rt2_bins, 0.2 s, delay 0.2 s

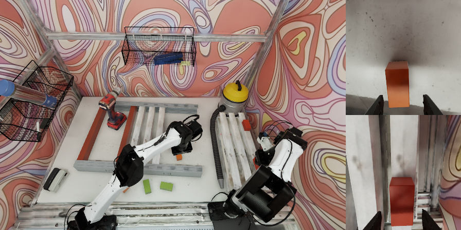R 155 -473 137, 16 -4 -99, -12 -99 2, 47. L 293 -113 56, 18 0 -98, 10 -99 2, 46. Camera -118 -16 872, 63 -8 -77, -12 -99 1

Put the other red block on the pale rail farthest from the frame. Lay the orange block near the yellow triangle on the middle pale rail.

0 147 167 121 126 124 128 96 134 171 137 132 114 121 96
